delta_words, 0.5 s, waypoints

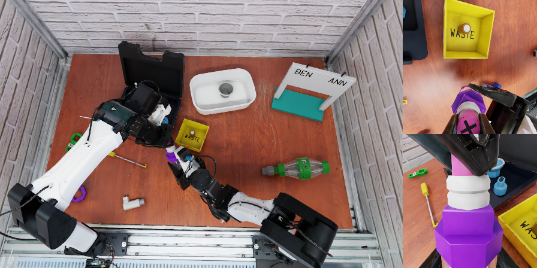R -77 815 201, -66 38 65, 73 14 66, 46. L -101 741 241, 41 91 1, 90 -40 -19, 21. Camera 911, 1 94 34, 100 -1 0

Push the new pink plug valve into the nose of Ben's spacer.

R right 0 close 45 L left 1 up 1 away 2 ccw 1 open 13
